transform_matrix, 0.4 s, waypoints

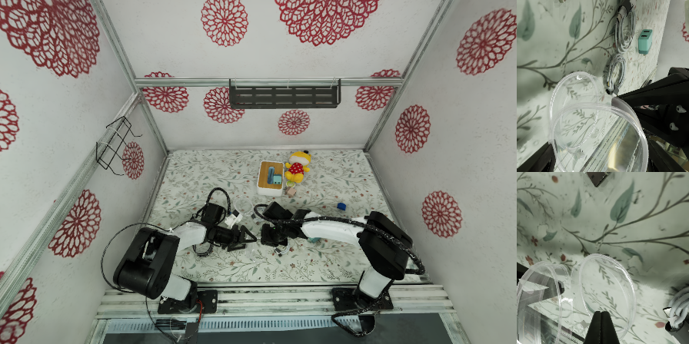R 196 34 52, 5 47 -88, -5 -88 -48, 0. L 191 96 61, -5 -85 -53, -1 -53 85, 72. Camera -134 62 879, 64 -1 -77, -2 -100 0
right matrix: 0.998 -0.050 0.046 0.196 -0.065 -0.878 0.474 0.034 0.017 -0.475 -0.880 0.052; gripper: 0.000
left matrix: 0.999 -0.009 -0.053 0.191 -0.050 -0.527 -0.848 0.096 -0.020 0.850 -0.527 0.061; gripper: 0.072

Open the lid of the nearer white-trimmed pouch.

right matrix: 0.998 -0.058 0.029 0.189 -0.065 -0.879 0.473 0.032 -0.002 -0.474 -0.880 0.044
left matrix: 0.998 -0.018 -0.060 0.188 -0.061 -0.505 -0.861 0.095 -0.015 0.863 -0.505 0.064; gripper: 0.067
